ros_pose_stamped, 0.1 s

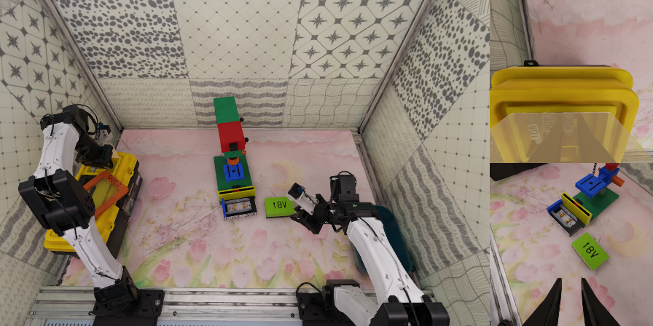R 234 -201 153, 35 57 -74, 85 -52 0, 28. L 402 451 169, 16 0 -99, -1 -100 0, 21. Camera -120 -50 883, 60 2 -80, 2 -100 0
right_pose: {position: {x: 0.2343, y: -0.2012, z: 0.1531}, orientation: {x: -0.813, y: -0.457, z: -0.314, w: 0.177}}
right_gripper: {position: 0.0285}
left_pose: {position: {x: 0.4016, y: 0.4506, z: 0.1685}, orientation: {x: 0.997, y: -0.005, z: 0.082, w: 0.001}}
left_gripper: {position: 0.0208}

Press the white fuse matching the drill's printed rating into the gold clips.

right_pose: {position: {x: 0.2344, y: -0.2015, z: 0.1529}, orientation: {x: -0.813, y: -0.457, z: -0.313, w: 0.176}}
right_gripper: {position: 0.0278}
left_pose: {position: {x: 0.4034, y: 0.4507, z: 0.1705}, orientation: {x: 0.996, y: -0.005, z: 0.085, w: 0.001}}
left_gripper: {position: 0.0000}
